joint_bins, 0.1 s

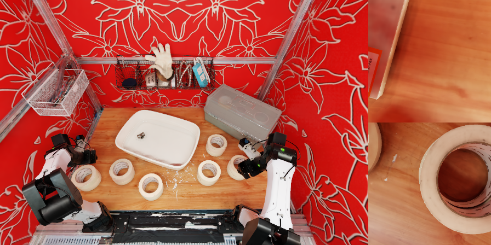R joints -24 62 65 -80 -16 -49, 195 -337 189, 32 16 -94, 46 -89 0, 87. L joints 35 83 55 -40 9 22, 280 461 88, 39 7 -92, 18 -98 0, 81. Camera -133 -54 880, 65 0 -76, 0 -100 0

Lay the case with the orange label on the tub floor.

128 128 128 128 128 128 254 133 134 134 127 129 130 237
